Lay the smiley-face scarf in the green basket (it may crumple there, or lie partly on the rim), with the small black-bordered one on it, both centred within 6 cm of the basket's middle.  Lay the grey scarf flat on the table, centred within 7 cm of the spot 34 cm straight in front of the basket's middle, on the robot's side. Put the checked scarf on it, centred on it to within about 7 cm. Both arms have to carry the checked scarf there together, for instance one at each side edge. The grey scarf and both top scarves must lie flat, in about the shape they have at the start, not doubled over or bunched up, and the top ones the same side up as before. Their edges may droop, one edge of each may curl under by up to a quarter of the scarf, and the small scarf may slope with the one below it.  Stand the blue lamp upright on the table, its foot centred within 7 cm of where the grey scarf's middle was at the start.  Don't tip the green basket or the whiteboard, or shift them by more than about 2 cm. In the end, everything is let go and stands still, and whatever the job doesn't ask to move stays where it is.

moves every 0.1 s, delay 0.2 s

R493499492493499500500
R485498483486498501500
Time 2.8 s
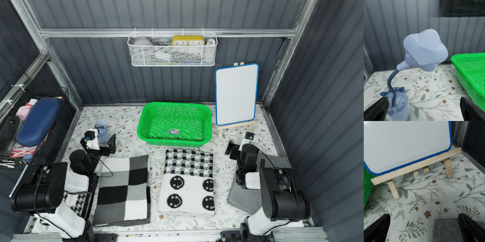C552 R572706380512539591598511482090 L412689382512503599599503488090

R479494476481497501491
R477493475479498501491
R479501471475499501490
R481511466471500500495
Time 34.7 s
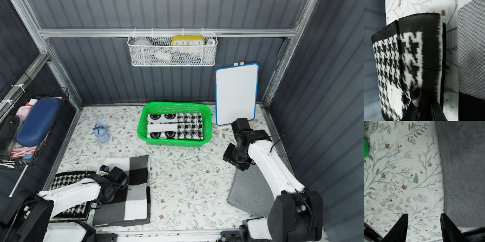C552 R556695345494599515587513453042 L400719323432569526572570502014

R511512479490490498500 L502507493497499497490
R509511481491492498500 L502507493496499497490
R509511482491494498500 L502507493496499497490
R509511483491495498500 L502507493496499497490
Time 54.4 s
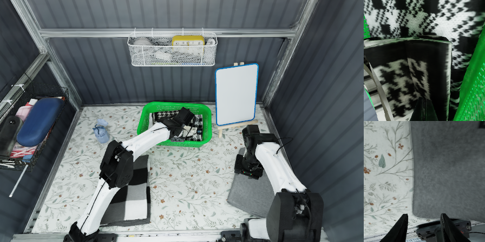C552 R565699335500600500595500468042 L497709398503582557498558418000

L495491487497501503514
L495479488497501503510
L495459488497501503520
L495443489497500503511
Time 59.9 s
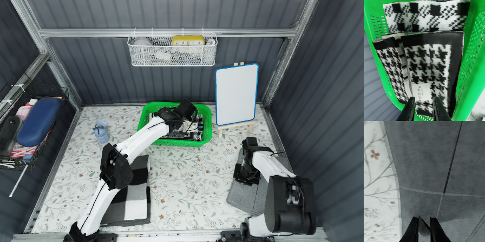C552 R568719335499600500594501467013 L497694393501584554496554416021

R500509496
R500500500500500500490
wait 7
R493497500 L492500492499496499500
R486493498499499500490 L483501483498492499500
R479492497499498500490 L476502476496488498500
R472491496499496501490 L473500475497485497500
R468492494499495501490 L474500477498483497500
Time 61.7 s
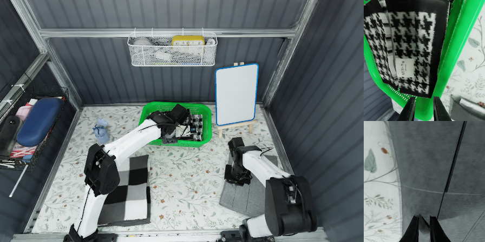C552 R556718334501600499598499478012 L485694382494587549513549414021

R464493495501495501490 L469508472495482499500
R464494494500495501490 L468508470494482500500
R464496494499496501490 L467509469494482500500
R464497494499496501490 L466509469494482500500
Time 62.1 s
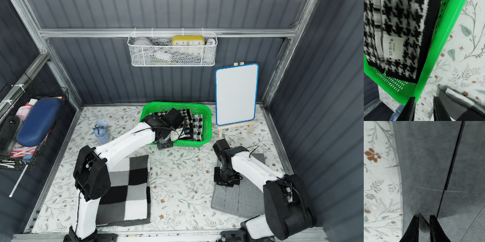C552 R544717332501600500599500488012 L478694375490589545527546415021

R464498494499497500490 L465510469493482501500
R464498494499497501490 L465510469493482501500
R463498495499497501490 L465510469493482501500
R464498495499497501490 L464511468492482500500
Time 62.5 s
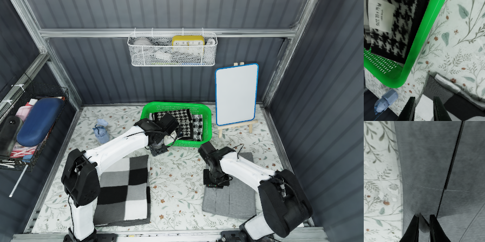C552 R533717330501600500600499495012 L471694367486590540540543419021

R463498495500496501490 L464510468492483500500
R462498494500496501490 L464511468491482500500
R462498494500496501490 L465512468491482500500
R462498495500497500490 L465513468490482500500
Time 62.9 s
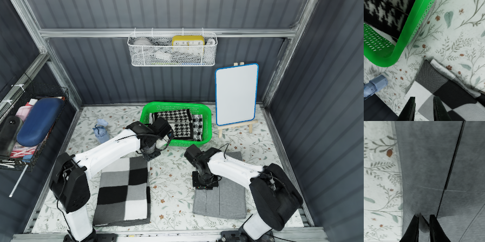C552 R522717328501600500600499502012 L461694360482592535553539425021

R462498496500497500490 L464513468490483500500
R463498495 L463513469490482499500
R464499495 L463512470490481498500
R464499494 L463512471490479495505
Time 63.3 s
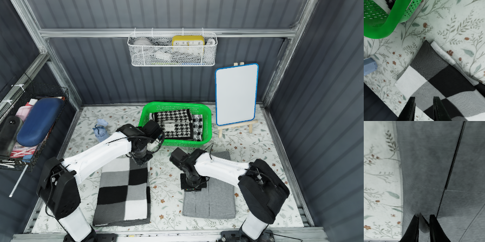C552 R510717327500600500600500507012 L452695354479594528566535433021

R464499494499501500490 L463513472490478493505
R464499493 L463514473490478492506
R464500493 L465514474491478491500
R465501493499501499490 L467514476491478491505
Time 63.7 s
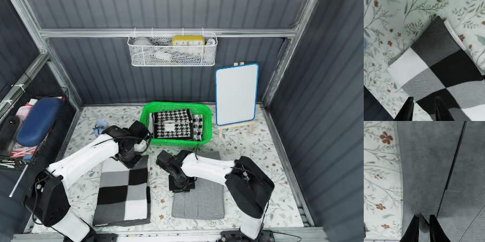C552 R500717326500600500600500508012 L442696349481596521579528445026

R466502493 L468514478491478490500
R470502494 L469514481491478489505
R473503494 L469515482491479489500
R476505495 L471515482491479488505
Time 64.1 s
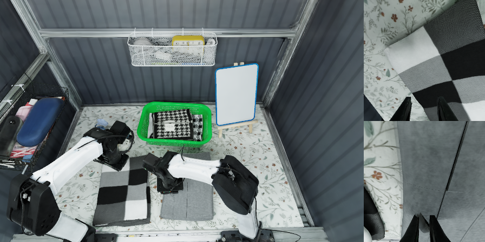C552 R487717324499600500600501509012 L428698345487598513593517467033

R477507495 L472514482491480488500
R485506495 L473514482492480488506
R491504496 L473513482492480488500
R497503496499500499514 L474514482492481487505
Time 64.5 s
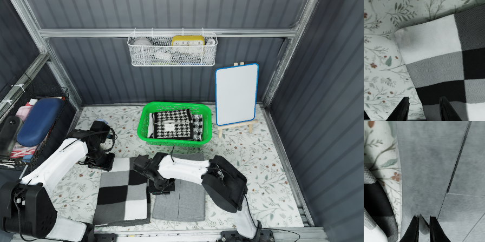C552 R480718324500600500600500508012 L417700343495600508599506489039

R497503496499500499514 L475513483492481486500
R496488497499500499513 L487512485492488489500
R496474497 L499510487493495492500
R497475497 L508510487493501494500
